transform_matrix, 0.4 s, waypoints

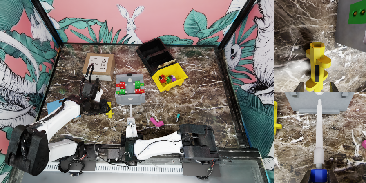R 107 38 72, 76 6 -65, 7 -100 0, 21. L 222 187 54, 22 -36 -91, 9 -92 38, 35. Camera -97 6 875, 47 1 -88, 2 -100 0
right matrix: 0.649 0.074 0.757 0.107 0.046 -0.997 0.057 0.038 0.759 -0.002 -0.651 0.072; gripper: 0.021
left matrix: 0.972 0.090 0.217 0.222 0.165 -0.919 -0.358 0.187 0.167 0.384 -0.908 0.054; gripper: 0.035

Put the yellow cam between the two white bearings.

right matrix: 0.650 0.074 0.756 0.107 0.048 -0.997 0.056 0.038 0.758 -0.001 -0.652 0.072; gripper: 0.000
left matrix: 0.970 0.087 0.226 0.233 0.164 -0.923 -0.349 0.175 0.178 0.375 -0.910 0.025; gripper: 0.034
